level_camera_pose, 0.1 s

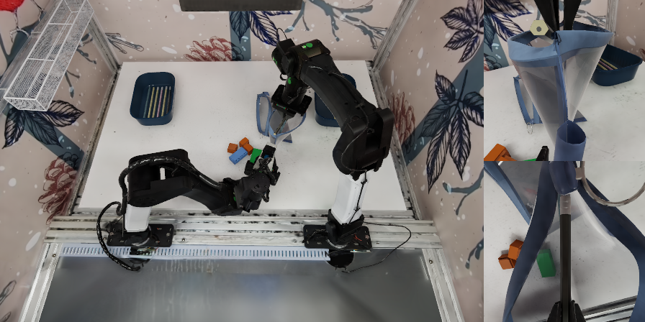R 120 683 523, -7 100 5, 88 9 -47, 6. L 72 746 429, 36 12 92, 92 9 -37, 14. Camera 882, -2 88 47, 100 2 0
R530671381493600505588509453006 L518686357536512592592509463014

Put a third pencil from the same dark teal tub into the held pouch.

R530672387494599516589512457000 L518686357536512592592509462000
